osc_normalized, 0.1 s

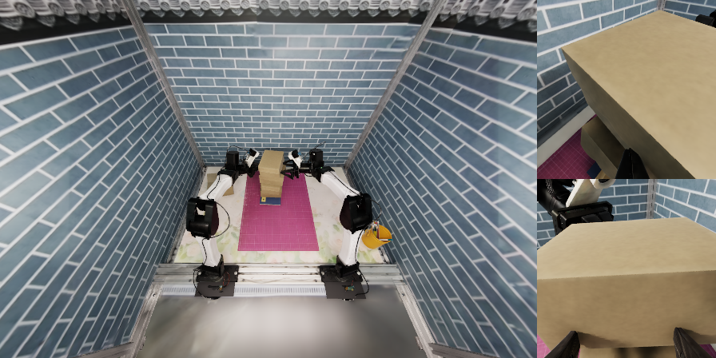R 477 -32 270, 24 94 -24, 97 -24 -1, 71. L 501 104 260, 52 -80 -31, -83 -56 5, 1. Camera -123 62 884, 64 -1 -76, 0 -100 1

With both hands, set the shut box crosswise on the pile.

[-0.001, -0.006, -0.019, -0.002, 0.003, -0.002, -0.54, 0.006, 0.012, -0.028, 0.009, 0.006, 0.013, 0.97]
